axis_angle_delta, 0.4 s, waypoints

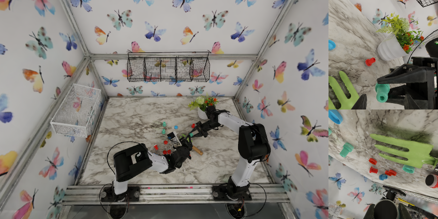R 314 -114 101, -11 74 -66, -75 -50 -43, 25. L 273 -68 131, 90 -39 -20, -10 -62 78, 46. Camera -128 75 887, 64 -1 -77, -1 -100 1

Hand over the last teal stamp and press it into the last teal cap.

right position: 0.0 0.2 0.8; rotation: 0.93 -0.20 -0.31 1.8; gripper: 1.4
left position: 0.1 0.1 0.1; rotation: 0.11 -0.28 0.95 0.6; gripper: 4.7
